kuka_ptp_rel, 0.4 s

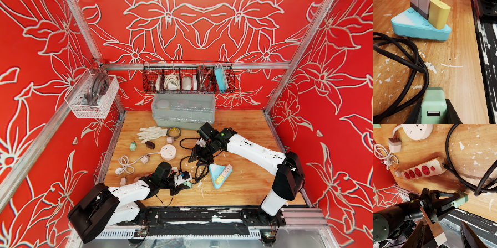R joints 46 98 83 -54 -28 56, 216 31 172, -12 56 -82, -14 -83 -54, 46. L joints -39 67 12 11 33 27, 145 69 50, 12 -80 -59, -98 -17 3, 26. Camera -128 63 883, 64 1 -77, 0 -100 -1

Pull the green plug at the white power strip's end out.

R: PTP_REL {A1 0.62, A2 -7.08, A3 -2.09, A4 -5.54, A5 7.19, A6 5.77}
R: GRIP(46.2)
L: PTP_REL {A1 -0.35, A2 -0.57, A3 1.24, A4 -2.22, A5 -0.47, A6 -0.39}
L: GRIP(50.7)
